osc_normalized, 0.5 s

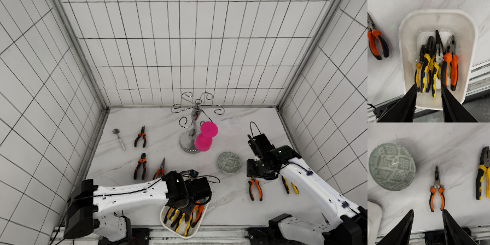R 221 -246 130, 25 -4 -97, -14 -99 1, 50. L 105 66 118, 20 -5 -98, -47 -88 -5, 41. Camera -132 57 884, 65 0 -76, -1 -100 -1

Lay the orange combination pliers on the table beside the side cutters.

[0.000, 0.000, 0.000, 0.000, 0.000, 0.000, -0.06, -0.128, -0.086, 0.003, 0.006, 0.005, -0.055, 0.03]
